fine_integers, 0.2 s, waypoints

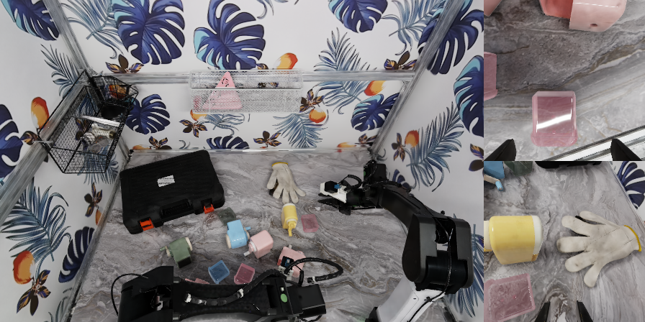R 406 -234 124, 38 73 -57, 92 -23 32, 21. L 97 -44 80, 31 -11 -94, -35 -94 -1, 76. Camera -96 56 872, 67 -1 -74, -2 -100 0
40569,-23419,12367,-18658,-17204,-12454,2111,9653,-4360,8025,29938,-5492,5126,7590

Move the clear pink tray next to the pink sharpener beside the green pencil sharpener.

40563,-23413,12371,-18656,-17194,-12443,1993,10003,-3262,5600,30086,-5416,5107,7614
